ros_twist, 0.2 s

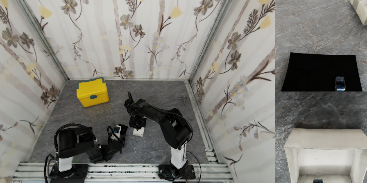R 244 -82 63, -7 1 -100, -17 -99 0, 7. L 228 36 12, 87 -27 -41, -30 -95 0, 62. Camera -119 -78 886, 64 0 -77, 1 -100 1

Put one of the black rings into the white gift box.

right_twist: {linear: {x: 0.002, y: -0.001, z: -0.051}, angular: {x: 0.00, y: 0.00, z: 0.00}}
right_gripper: {position: 0.002}
left_twist: {linear: {x: 0.000, y: 0.000, z: 0.000}, angular: {x: 0.00, y: 0.00, z: 0.00}}
left_gripper: {position: 0.059}
